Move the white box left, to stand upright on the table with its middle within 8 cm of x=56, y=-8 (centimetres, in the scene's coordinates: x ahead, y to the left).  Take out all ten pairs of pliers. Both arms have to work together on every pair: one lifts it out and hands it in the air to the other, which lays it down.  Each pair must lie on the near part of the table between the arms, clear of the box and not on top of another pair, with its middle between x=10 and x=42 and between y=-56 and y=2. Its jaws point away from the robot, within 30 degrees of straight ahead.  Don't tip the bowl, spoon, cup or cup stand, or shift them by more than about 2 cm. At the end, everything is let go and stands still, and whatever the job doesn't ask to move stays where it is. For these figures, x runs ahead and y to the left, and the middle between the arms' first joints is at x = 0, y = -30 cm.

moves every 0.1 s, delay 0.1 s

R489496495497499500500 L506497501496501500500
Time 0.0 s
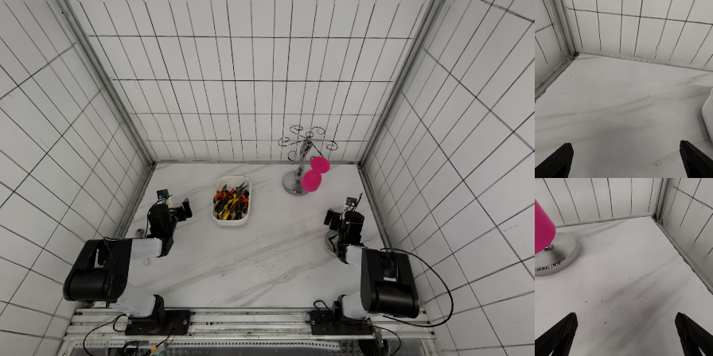C550 R581703373518543588598503479094 L406698383485536592598495518094

R478493489495498500500 L512494503493502500500
R467487484492498501500 L518489505490503500500
R464484481491499501500 L521483506490503500500
R466487479489500501500 L521484504488502500500
R480493485491502500500 L513493499489500500500
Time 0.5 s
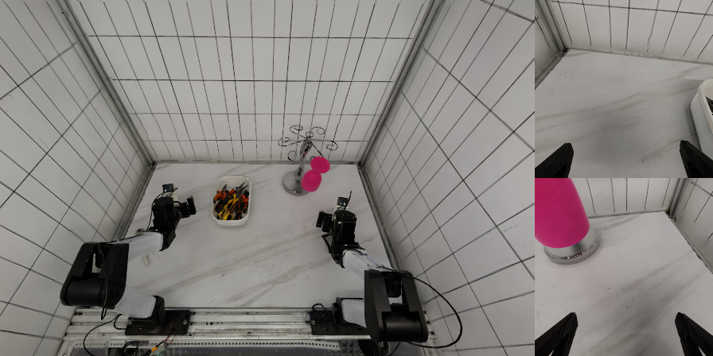C550 R570699369512549586599502485094 L413695385489544589599497514094

R481493484489503500500 L512497497487500500489
R477491483488503500500 L513497497486500500489
R468483482487501500500 L518491500486501500494
R479483487492502500500 L514490500490501500500
R482486485489503500493 L513496498488501500491
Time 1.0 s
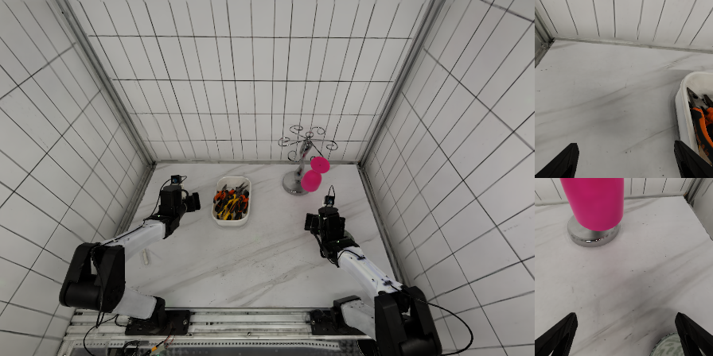C550 R557695364508560580599500489094 L420691387492556583599498511084

R479488481486502500493 L513502496486500500491
R469482480484500500500 L518499499484501500495
R479486486489501500500 L513500499488501501500
R482490483486502499500 L513503498486501501492
R480493480483501498500 L515505496484501501492
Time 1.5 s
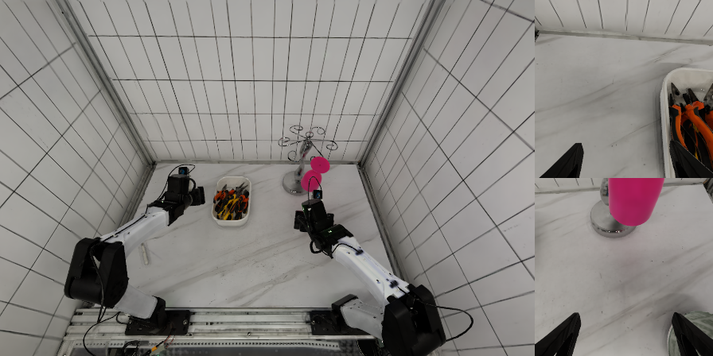C550 R545689359506572570600500492088 L426689388495567574600500507073

R472486482483499499500 L519502499484502501495
R469480482482499500494 L522499499483502500488
R471482479480499500494 L522501497482502500488
R474487478480499499500 L520503496482502500493
R477490477481498499495 L519505493482502500485
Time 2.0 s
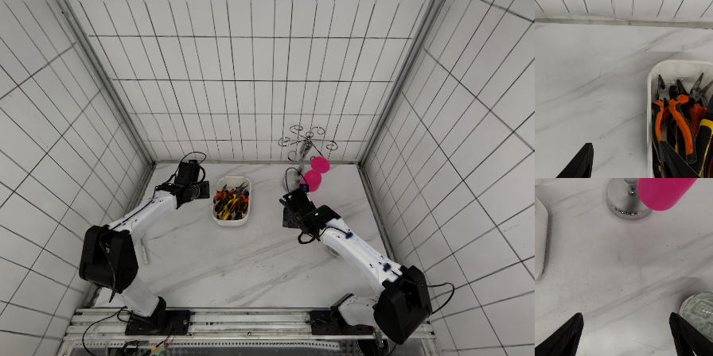C550 R532682356502583556600500496083 L434686391497577564600501504057

R481492477482498499495 L516506491483502501486
R483491479484498499500 L514505492485502501492
R485491482486499499500 L512505492487502500500
R488493484488499499500 L510505492488501500500
R493495487491499499500 L507504492491500500500
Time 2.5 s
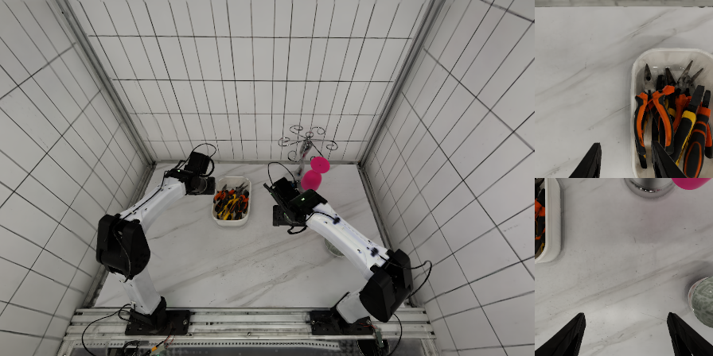C550 R523678351501592540600500499079 L441686392499586551600502500043

R495496488493499499500 L506503493492500500493
R494495489494499499500 L506503493493501500493
R492493491494499500500 L506502496494501500500
R491493492494499500500 L507502497494501500500
R492493492494499500500 L507502497494501500500
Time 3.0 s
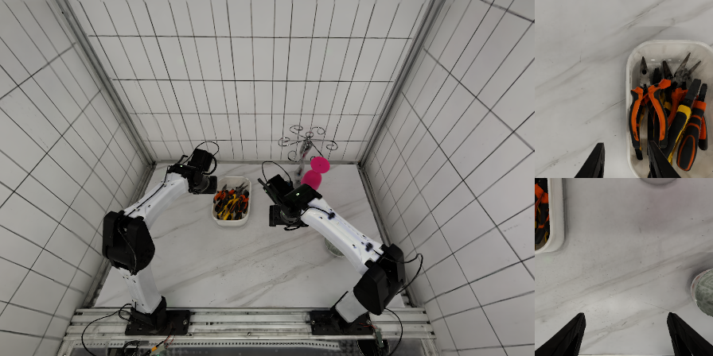C550 R520676349500594534600500501079 L443686391499589546600502499037

R493494492495499499500 L507502497494500500500
R496496492496499499500 L505503496495500500500
R498497493497500499500 L503503495496500500500
R500498495 L502504495496500500500
R499497496 L501503496
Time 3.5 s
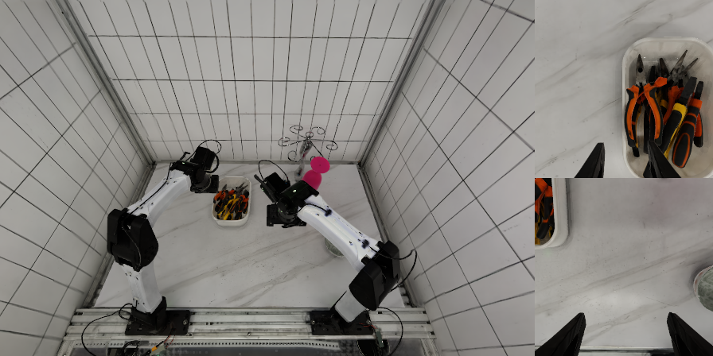C550 R519676348500595530600500501079 L444686391499590543600501498037

R499497497 L502502497
R499496497 L502502498
R499497497 L501501499
R499499498
R500500498
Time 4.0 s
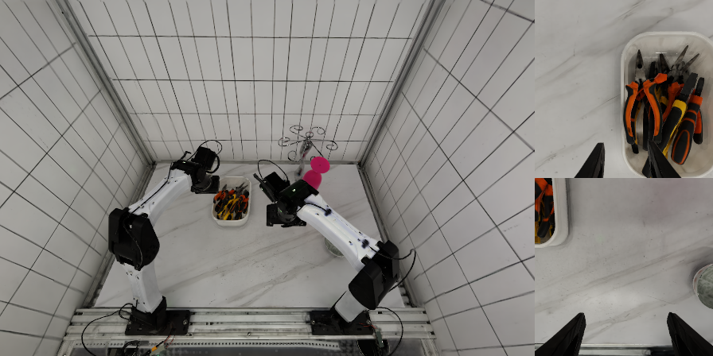C550 R518675347500596529600499501079 L444687390499591541600501498037

hold
hold
hold
hold
L499507509501500500500
L499513518
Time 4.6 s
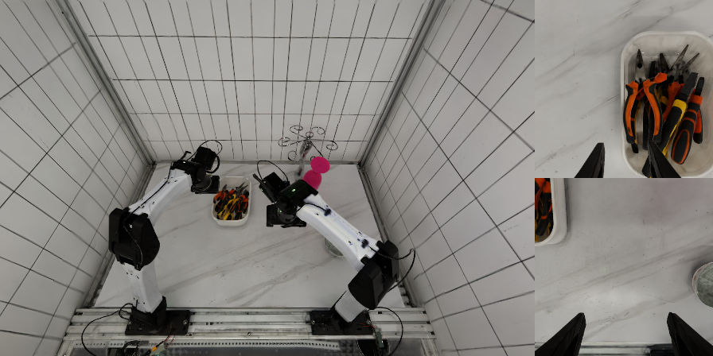C550 R519675347501596529600499501079 L445687391499591540600501498037

L498521529503501500500
L498525536504501500500
L495522537504502500500
L494521539505502500500
L495521539506502500500
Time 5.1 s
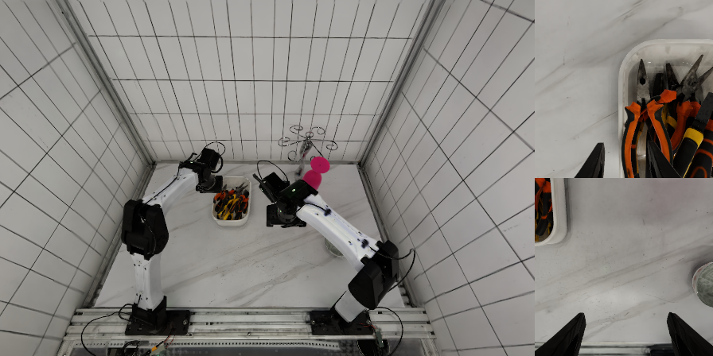C550 R519675347501596529600499501079 L445698401499592540600502499037

L497516532505502500500
L498519526504502500500
L498518522504502500500
L497514517504502500500
L497513516503502500500
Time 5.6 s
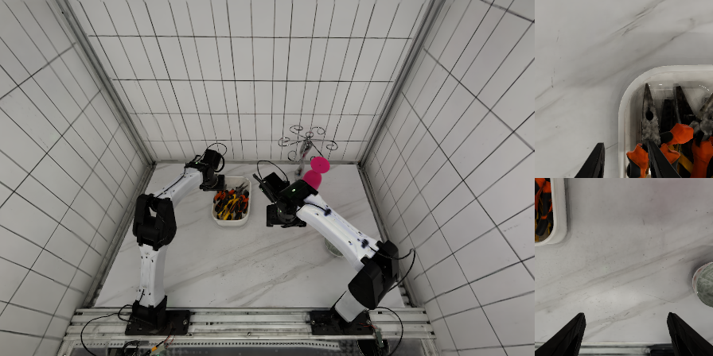C550 R519675347501596529600499501079 L445707409500591542600501498037

L497511515503502500500
L497510514503502500500
L496508512503501500500
L496506510503501500500
L496506510
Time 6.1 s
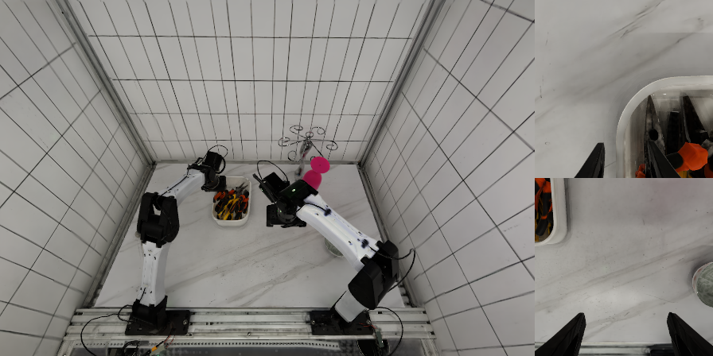C550 R519675347501596529600499501079 L445711412500591542600501498037

L496507510
L496509510
L496510509
L496507508
L496504506
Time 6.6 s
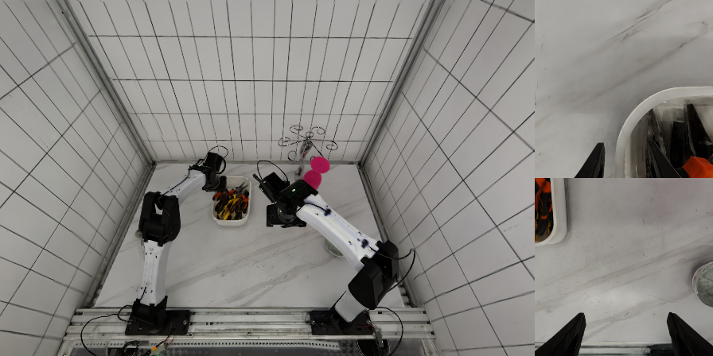C550 R519675347501596529600499501079 L445714414500590543600501498037

L497503505
L497502504
L497502504
L497502504
L497502503
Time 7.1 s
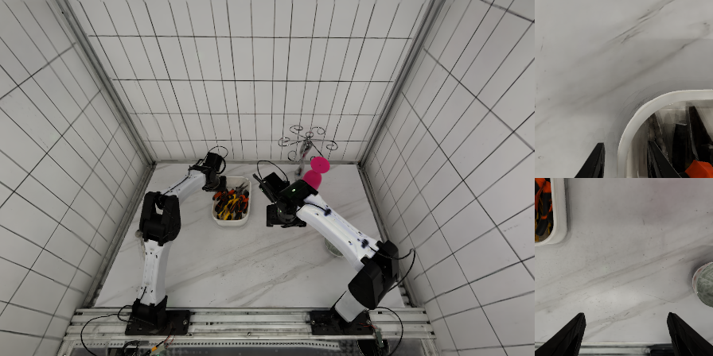C550 R519675347501596529600499501079 L445714414500590544600501498037

L497501502
L498500501
hold
hold
hold
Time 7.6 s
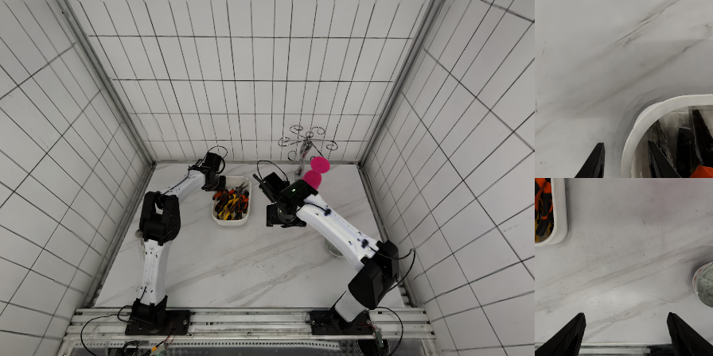C550 R519675347501596529600499501079 L444714415501589545600501496037

hold
L500501499499500500463
L500501499499500500464
L500501499499500500485
L499501499500499502492
L499501499500499502492
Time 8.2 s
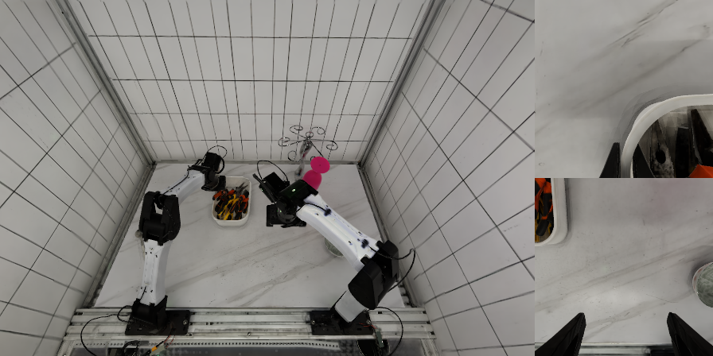C550 R519675347501596529600499501079 L444714415502590544600500496009

L499501499500499502492
L498501499
L498501499
L497501499
L497501499
L496501500
L496501500
L496501500
L497501499
L497500500
L497501500
L497501500
L497501500
L497501500
L494496500500499499492
L491491501500499498492
L490486502499499496492
L488481503499500494492
L481480505500500494492
L474479507500500494492
L467479511502499495492
L460479514502499496492
L456479518504499498493
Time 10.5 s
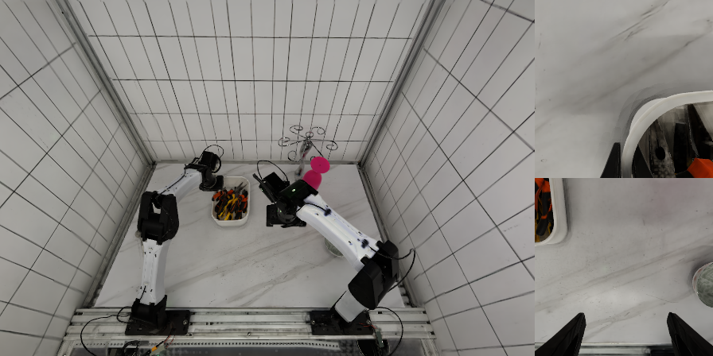C550 R519675347501596529600499501079 L442714414506591540600495496008

L451479521505498499493
L450478522506499500493
L450479523507500501493
L452478523508500501493
L453478523508501501493
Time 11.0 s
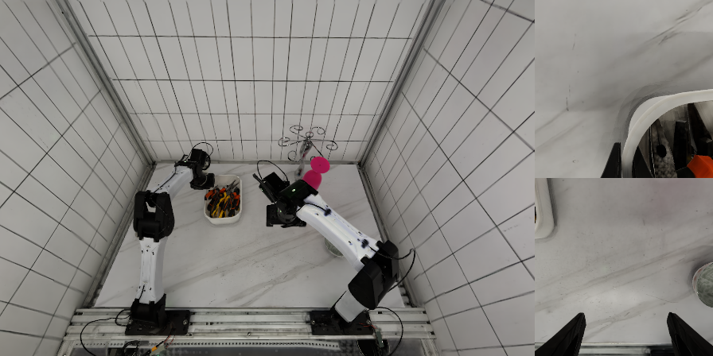C550 R519675347501596529600499501079 L431714417507593537600493500008

L454478523508502501493
L453478524508502501493
L452478524509501501493
L451478524509501501493
L451478524509501501493
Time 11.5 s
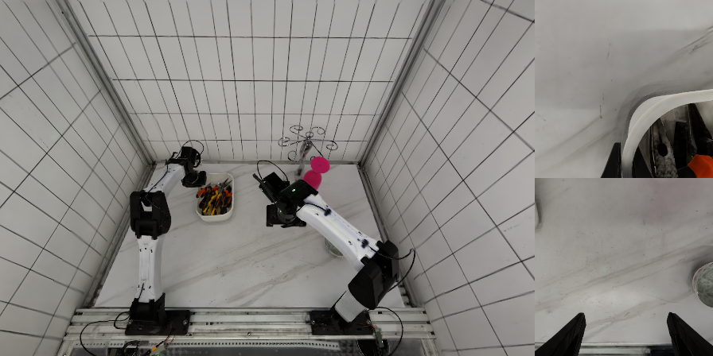C550 R519675347501596529600499501079 L421714420506593537600493500008

L451478524509501501493
L450478524509501501493
L450478523510501501493
L452479522510501502493
L453480522510501502493
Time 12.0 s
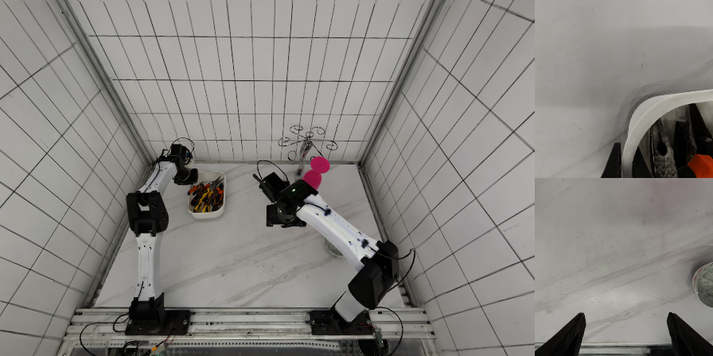C550 R519675347501596529600499501079 L411714423506593536600493501008

L469484519510502503493
L482487515510502504493
L490490513510502505493
L491490513510502505493
L494492512509502506493
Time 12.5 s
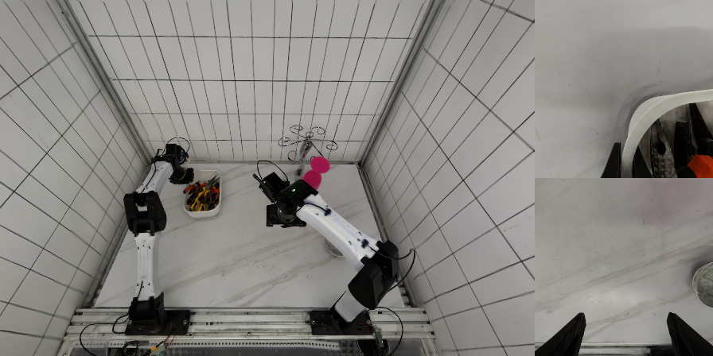C550 R519675347501596529600499501079 L408714424506592538600494501008

L497493511508502506493
L499495510507502506493
L501496510507502506493
L502497509506502506493
L503499509506501505493
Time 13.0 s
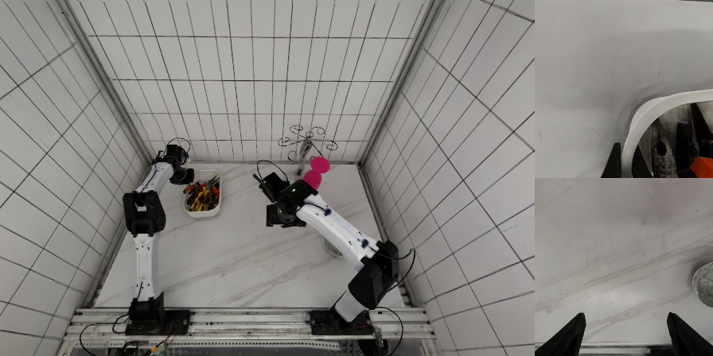C550 R519675347501596529600499501079 L408714424503592540600496501008

L504499508505502505493
L505499508505502504493
L505499508505502503493
L504499508505502503523
L504499508504502502523
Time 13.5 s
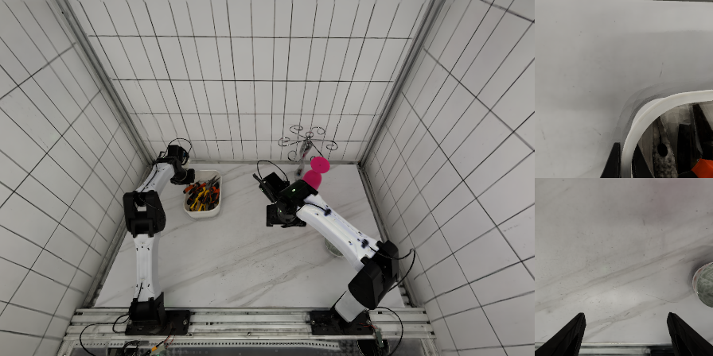C550 R519675347501596529600499501079 L407714424499591541600501502012

L505498508504502500518
L511495508504504495500
L514496507503505493500
L514497504502505493500
L512498502501505493500
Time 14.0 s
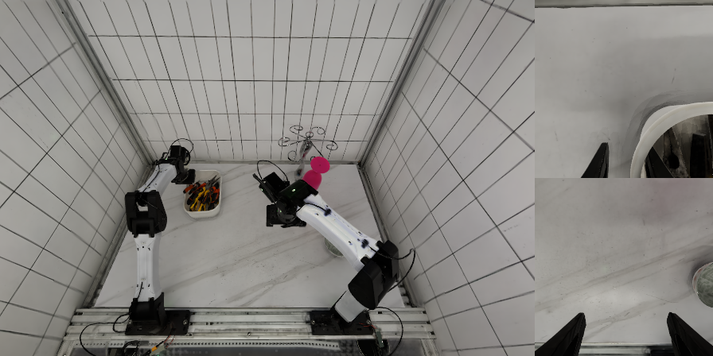C550 R519675347501596529600499501079 L406715425493590543600507503030

L511498501501504494500
L509498500500503495500
L506499500500502497500
L503499500
hold
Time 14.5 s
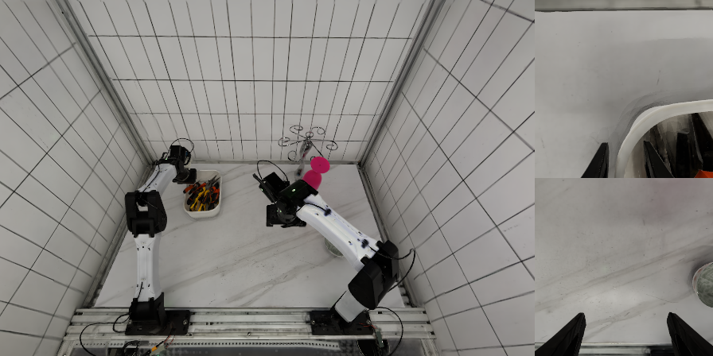C550 R519675347501596529600499501079 L409714426499590544600501499030

hold
hold
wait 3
L499487493
L499475487
L499463482
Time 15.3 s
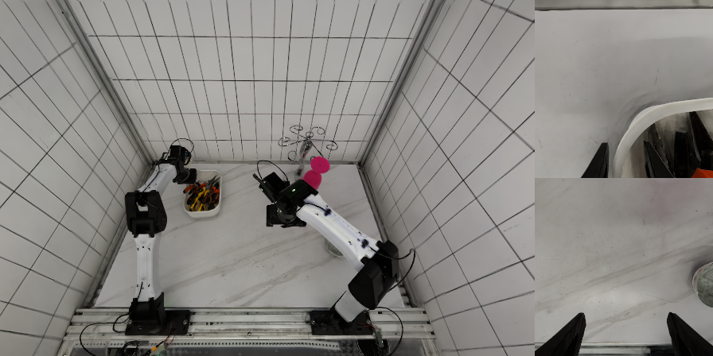C550 R519675347501596529600499501078 L409715425499590543600501499030

L499450478
L502442473
L505442466503498501500
L509456458501497500500
L512467455500495500500
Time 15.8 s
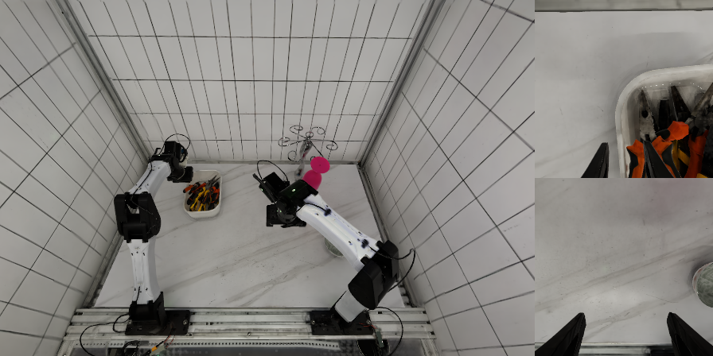C550 R519675347501596529600499501078 L410700415499590543600501499030

L514478458499494500500
L513481463500493500500
L510481468501493500500
L507481472502493500500
L505481477503493500500
